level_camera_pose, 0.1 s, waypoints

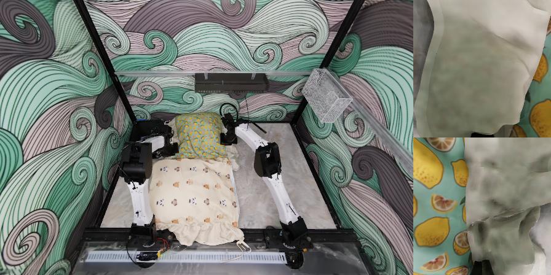R 110 830 668, -16 95 26, 99 16 2, 0. L -209 851 613, 13 93 34, 98 -17 12, 0. Camera 866, -1 75 66, 100 1 0
R527707417484595526599516502000 L448713403513593534598483512000

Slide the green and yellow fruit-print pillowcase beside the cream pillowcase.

R518709415480595524598520503000 L448710402519593530598478504000
